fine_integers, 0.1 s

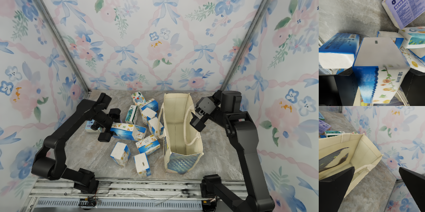R 282 -231 376, 80 32 -51, 58 -63 51, 86. L 257 184 177, 5 -36 -93, 99 -14 10, 51. Camera -126 -51 867, 63 1 -77, 3 -100 1
28229,-23063,37583,22930,12815,14832,8600,25661,18392,17683,21425,18331,-2863,5083

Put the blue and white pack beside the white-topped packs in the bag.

27166,-22240,38292,21711,14232,14814,8600,25644,17582,19055,21024,17944,-2687,1014
